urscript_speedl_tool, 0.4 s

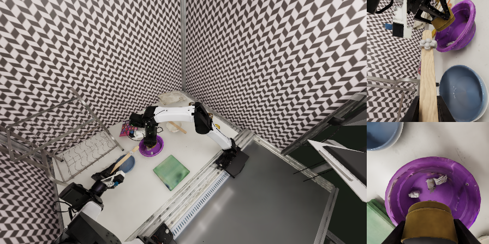R -203 659 389, -18 98 -3, -9 2 100, 62. L -353 631 225, 22 24 95, 42 85 -31, 19. Camera 765, 0 77 64, 100 0 0

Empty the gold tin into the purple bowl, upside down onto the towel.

speedl(in_tool([-0.014, -0.004, -0.015, 0.00, 0.00, 0.00]), a=5) # right
rq_move(197) # right
speedl(in_tool([0.000, 0.001, 0.000, 0.00, 0.00, -0.01]), a=5) # left
rq_move(255) # left
